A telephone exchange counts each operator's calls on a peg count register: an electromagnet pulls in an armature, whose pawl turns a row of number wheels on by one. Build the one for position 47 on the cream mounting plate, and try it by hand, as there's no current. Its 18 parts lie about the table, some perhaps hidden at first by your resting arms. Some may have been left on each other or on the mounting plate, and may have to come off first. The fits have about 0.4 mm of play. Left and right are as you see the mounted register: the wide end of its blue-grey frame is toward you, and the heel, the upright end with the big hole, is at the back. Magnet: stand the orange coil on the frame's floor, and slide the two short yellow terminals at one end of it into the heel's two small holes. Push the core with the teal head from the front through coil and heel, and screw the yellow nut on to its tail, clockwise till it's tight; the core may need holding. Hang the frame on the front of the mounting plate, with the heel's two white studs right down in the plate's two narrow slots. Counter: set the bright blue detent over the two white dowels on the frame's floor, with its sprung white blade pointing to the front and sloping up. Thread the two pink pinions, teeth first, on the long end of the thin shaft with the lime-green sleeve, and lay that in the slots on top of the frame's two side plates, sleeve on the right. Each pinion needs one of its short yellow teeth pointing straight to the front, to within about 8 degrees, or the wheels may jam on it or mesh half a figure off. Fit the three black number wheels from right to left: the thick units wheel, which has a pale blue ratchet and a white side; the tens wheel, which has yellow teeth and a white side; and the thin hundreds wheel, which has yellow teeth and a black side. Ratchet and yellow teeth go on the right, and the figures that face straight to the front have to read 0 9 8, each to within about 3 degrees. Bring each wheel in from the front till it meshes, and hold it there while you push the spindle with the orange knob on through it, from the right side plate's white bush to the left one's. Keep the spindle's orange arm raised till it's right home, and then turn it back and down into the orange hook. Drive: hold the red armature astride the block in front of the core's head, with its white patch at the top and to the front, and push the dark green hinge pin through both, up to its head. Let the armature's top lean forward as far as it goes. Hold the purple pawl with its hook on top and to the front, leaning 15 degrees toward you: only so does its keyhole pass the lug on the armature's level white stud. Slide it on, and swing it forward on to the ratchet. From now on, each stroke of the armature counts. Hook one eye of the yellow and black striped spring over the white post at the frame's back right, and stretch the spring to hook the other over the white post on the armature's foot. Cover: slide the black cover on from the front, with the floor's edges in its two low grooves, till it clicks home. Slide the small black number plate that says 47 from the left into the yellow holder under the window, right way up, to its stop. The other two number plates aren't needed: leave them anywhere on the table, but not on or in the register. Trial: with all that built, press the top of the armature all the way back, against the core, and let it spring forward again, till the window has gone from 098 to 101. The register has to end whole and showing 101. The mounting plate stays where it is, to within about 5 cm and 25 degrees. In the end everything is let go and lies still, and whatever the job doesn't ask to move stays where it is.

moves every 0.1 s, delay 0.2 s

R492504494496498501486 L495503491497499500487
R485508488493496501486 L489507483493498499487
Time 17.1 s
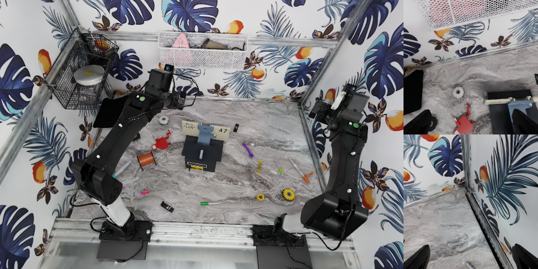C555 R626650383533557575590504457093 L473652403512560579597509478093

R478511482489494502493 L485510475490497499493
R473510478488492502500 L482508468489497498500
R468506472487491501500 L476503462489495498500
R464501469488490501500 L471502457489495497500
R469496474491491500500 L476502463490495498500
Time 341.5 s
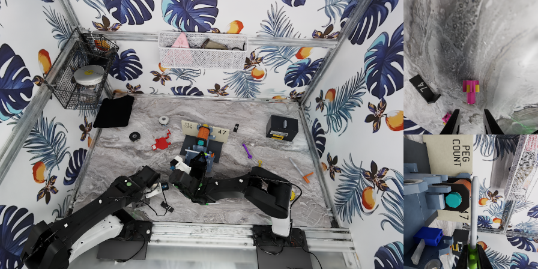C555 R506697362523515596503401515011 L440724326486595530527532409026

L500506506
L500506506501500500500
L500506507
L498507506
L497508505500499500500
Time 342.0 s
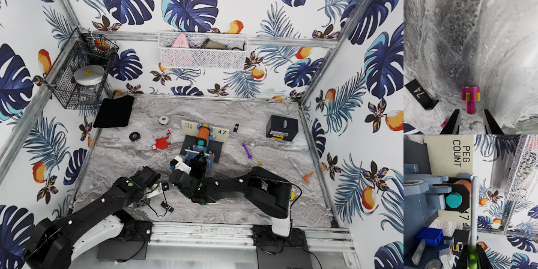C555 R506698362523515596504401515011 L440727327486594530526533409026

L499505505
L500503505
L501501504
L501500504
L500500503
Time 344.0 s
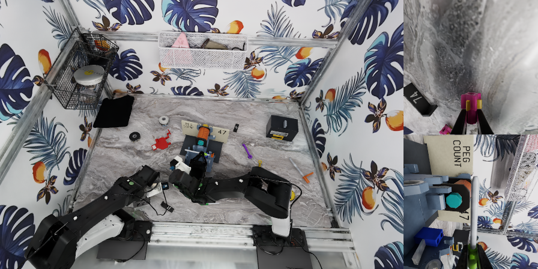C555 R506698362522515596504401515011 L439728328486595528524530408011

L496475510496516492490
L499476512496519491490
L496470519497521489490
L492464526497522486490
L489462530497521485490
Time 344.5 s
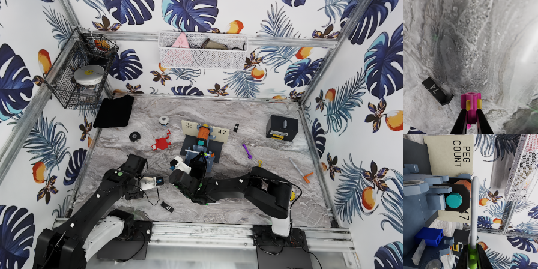C555 R506698362522515596504401515011 L436718333497597525515525405011

L491463530496522484490
L502466528496522483490
L509467528496520482490
L523473526496519483490
L532478524496516484490
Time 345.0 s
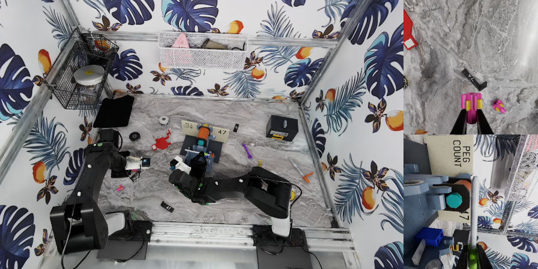C555 R506698362522515596504401515011 L429705350516597518503518402011

L532484516496513486490
L538487513496511487490
L542490513496510488490
L545491514496509489490
L547492515496509489490
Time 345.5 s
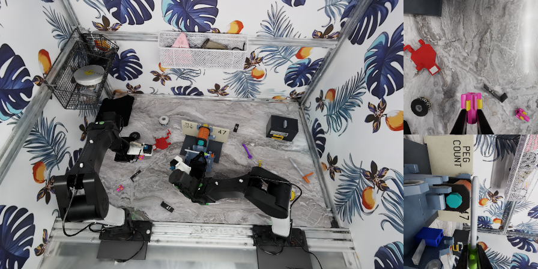C555 R506698362522515596504401515011 L439701360531594511488515402011

L547492514495508488490
L545492513495507489490
L546492513495507489490
L547492513495508489490
L545492512494508489490
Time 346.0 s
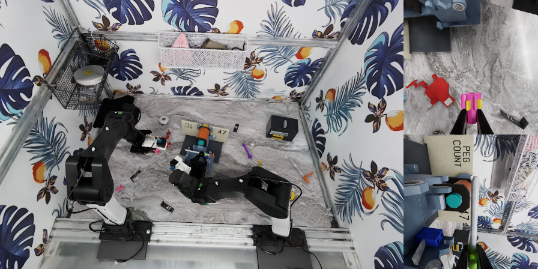C555 R506698362522515596504401515011 L455701368541591503477513404011

L541493509494507490490
L536493506494505491490
L531493503495504493490
L527493501495503494490
L523494499495502495490
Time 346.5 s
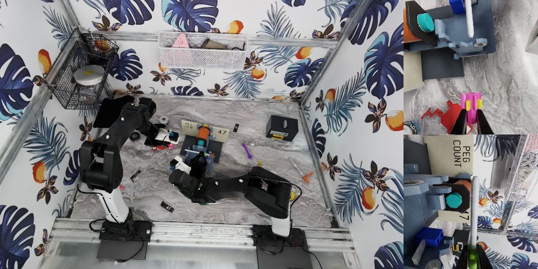C555 R506698362522515596504401515011 L469701374547588496468513406011

L520494496495501495490
L518494494496501496490
L517494493496501496490
L517494493497501497490
L517494494497500497490
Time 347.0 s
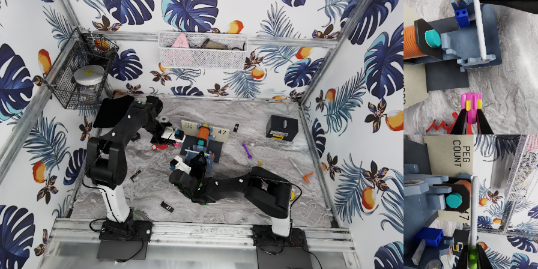C555 R506698362522515596504401515011 L475701375549587494466512407011

L516494495497500497490
L513494496498500497490
L510495497498500497490
L508495497498500497490
L508495497498500497490
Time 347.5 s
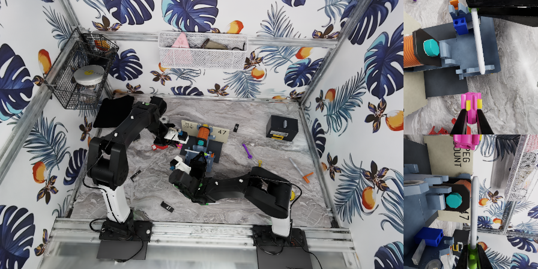C555 R506698362522515596504401515011 L477701374549587493465512407011

L508495497498500497490
L508495497498500497490
L507495497498500497490
L505496497
L502498498
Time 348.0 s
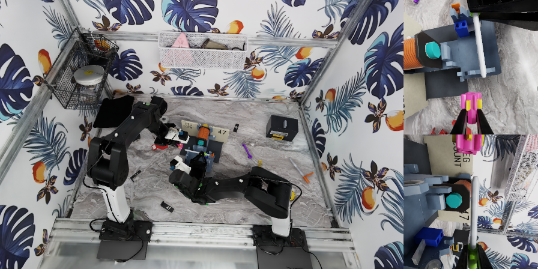C555 R506698362522515596504401515011 L479700373550586492466512407011

L500499498
hold
hold
hold
hold
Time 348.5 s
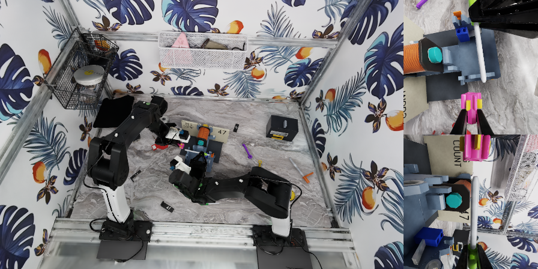C555 R506698362522515596504401515011 L479699373552585491466511407011

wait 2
L500500498501498500490
L500499496501495499490
L501499493501493499490
L501495491501493499490
L502491494503495498490
L501491495504495498490
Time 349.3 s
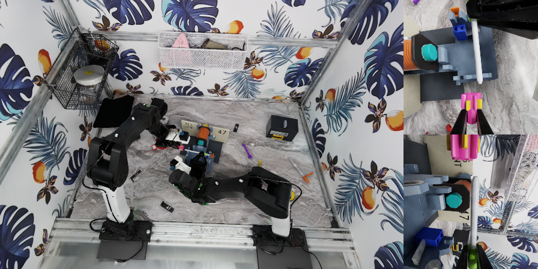C555 R506698362522515596504401515011 L479701371552585491471508405011

L500494493503495498490
L500495493502495498490
L501494496503497499490
L502494498503499499490
L501495498503500499490
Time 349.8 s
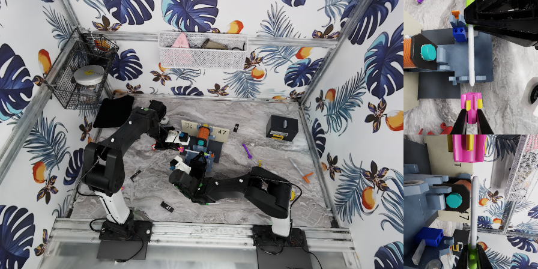C555 R506698362522515596504401515011 L479700369553585494476508403011

L500496498503500499490
L500496498503500499490
L500496498503500499490
L500495499
L501496500
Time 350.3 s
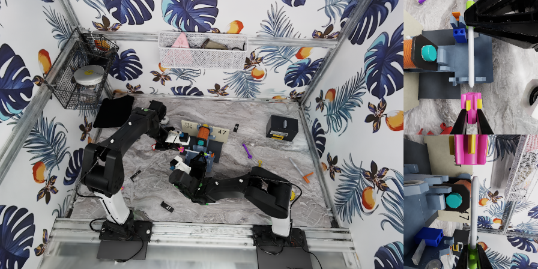C555 R506698362522515596504401515010 L479699368553584495476509403011

hold
hold
hold
hold
hold
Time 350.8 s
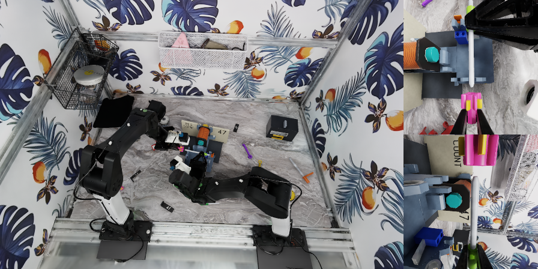C555 R506698362522515596504401515010 L480698368554584497476511404011

L502501500
L504501499
L507501499
L507500499
L507500499
L507500499
L507501499
L507500498
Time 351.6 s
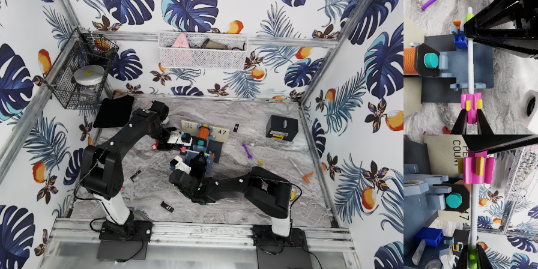C555 R506698362523515596504401515010 L482698367554584496476511404011

L504500499
hold
hold
hold
hold
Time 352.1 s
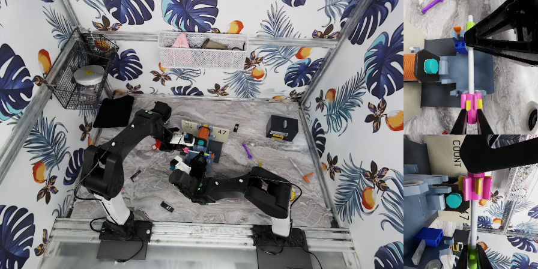C555 R506697362522515596504401515011 L485698367555584496476511404011

L500500500
L502500500
L503500500
L504500500500500500490
L502501500500500500514
L501501501
L505501500
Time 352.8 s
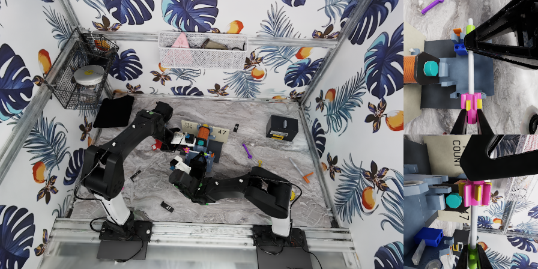C555 R506697362522515596504401515011 L486698367555584496476511403012

L508501500500499500490
L511500499500499500490
L512501500500499500494
L512501500
L511501500
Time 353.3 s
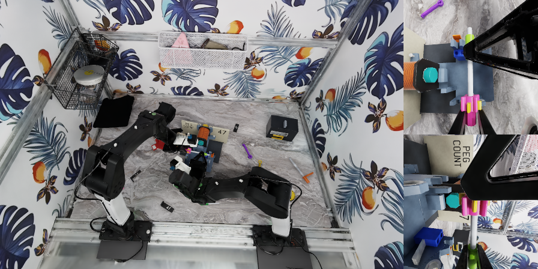C555 R506698362522515596504401515010 L489698365555583496476511404014

L511502500
L511502500
L510502500
L509503501
L507503501
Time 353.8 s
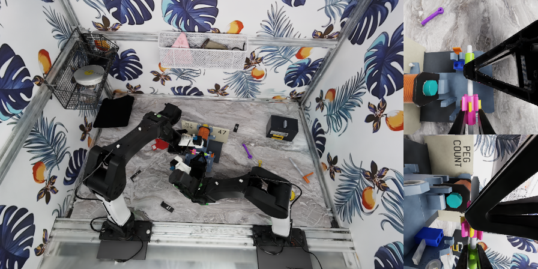C555 R506698362522515596503401515010 L495698364556583496476512404014

L507503501
L507503501
L508503500
L505503501
L504503501
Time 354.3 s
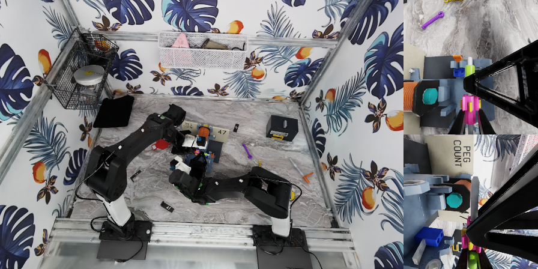C555 R506698362522516596503401515010 L497698363556583497476512404014

L503503501
L503503501
L503503501
L503503501
L503503501
L503502501
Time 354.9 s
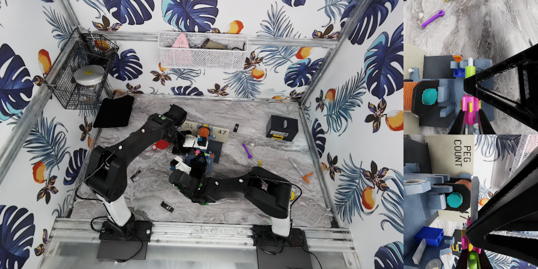C555 R506698362523516596503401515010 L497698363555584497477512403014

L502502500
L502502500
L501502499
L501502499
L501502499
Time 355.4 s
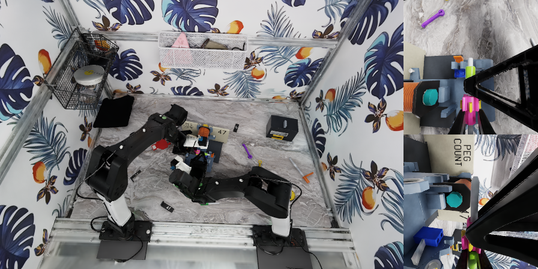C555 R507698363523516596503401515010 L498698364554584497477511403014

L501501499
L501501499
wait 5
L500501500501501500500
hold
L500501500502500499500
L500500500503500499500
L499500500503500499500
L499498500504500499500
L498496499504500500500
L498496500504500500500
L498496500503500500500
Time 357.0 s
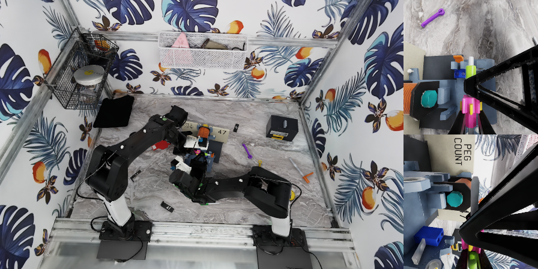C555 R507698363523515596503401515010 L498699364555583499477514404014

L498497499
L499498499
L499498500501500500495
L500498500501500500495
L500498500500500500495
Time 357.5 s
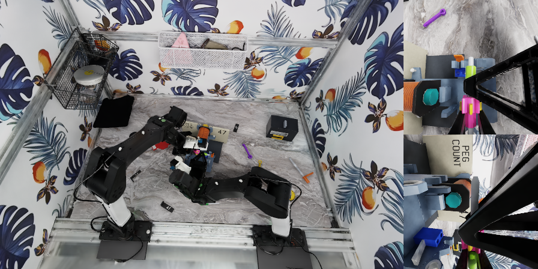C555 R506698362523515596504401514010 L498699364555584501477516404012

L500499499500500500495
L500498499500500499495
L500499499500500499495
L500499499500500499506
hold
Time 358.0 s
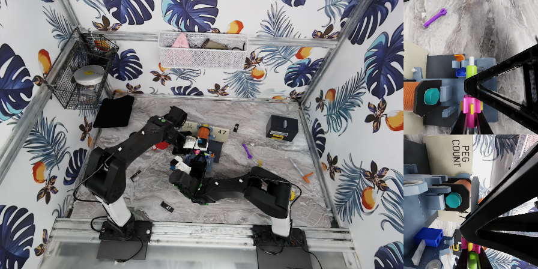C555 R506698362523515596504401514010 L498699364555584501477516404010

hold
hold
L498499498494500501500
L497500496488500502500
L498499497485500503500
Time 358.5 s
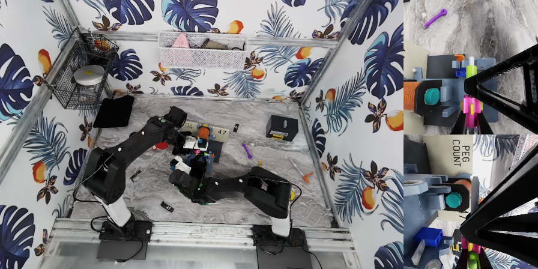C555 R506697362523515596504401515010 L498699364555584501477517404010

R502502501 L499500497482500503500
R502503501 L499501497481499502500
R502503500 L499501496480499502500
R501503500 L498501496479498501500
R501502500 L499501495479499501500
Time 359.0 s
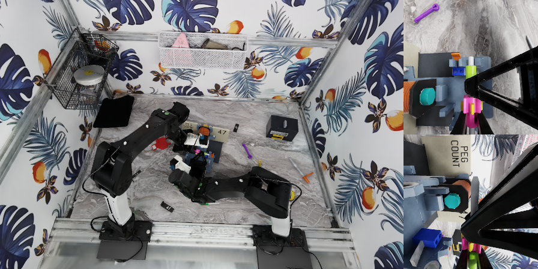C555 R506697363523515596505401514010 L497698364550586489476502403011

R501502499 L499501495479499501500
R501502499 L498500495480499502500
R501502500 L499500496480499502500
R501502499 L499500497481499502500
R501502499 L500501498485499500500
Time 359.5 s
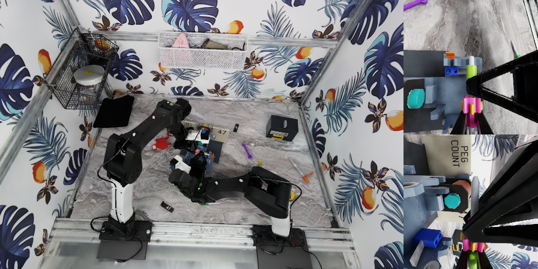C555 R506697363523515596505401514010 L497698364546585472477481405010

R501502499 L500501499490499499500
R501502499 L499501499494498499500
L499501499495499499500
L499501499495499499500
L499501499495499499500
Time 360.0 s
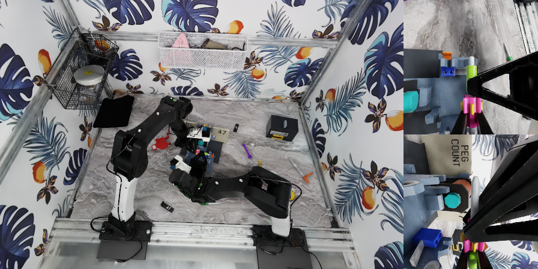C555 R506697363523515596504401514010 L498698364544583466477474406010

L498501499495499499500
L498500500495499499500
L498500499496499499500
hold
hold
R500500500500500500514
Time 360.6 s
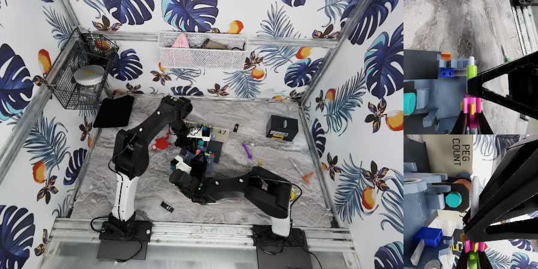C555 R507697363523515596504401515010 L498699363545581463477470407011

hold
hold
R501498500500501501490 L500501502
R502497500500501502490 L499502503
R503498500500500501494 L499502503
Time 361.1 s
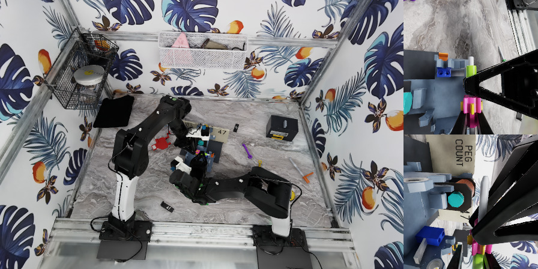C555 R507698362522516596503401515019 L497698363546580461478468408011

R503501500 L500501504503500501500
R503501500 L500501504
R503500500500501500486 L500501504
R503500500500501500486 L500501504
R503501500500501499490 L500500504
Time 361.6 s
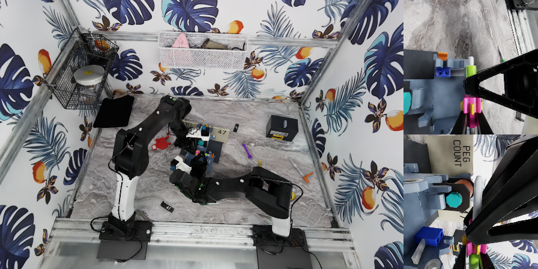C555 R506697362522516596504401515011 L497698362546580461478468408011

R503501500500501499490 L500501504
R503501500500501499490 L500500503
R502501500 L499500503
L499500503
L499500502
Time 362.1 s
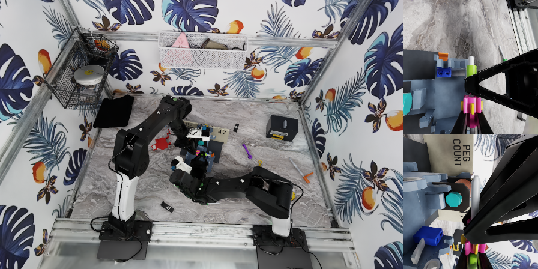C555 R507698362522516596504401516011 L498699363545580462477469408011

hold
hold
R500500500500500500514
hold
R500499500
R498498500501498502490 L497499497
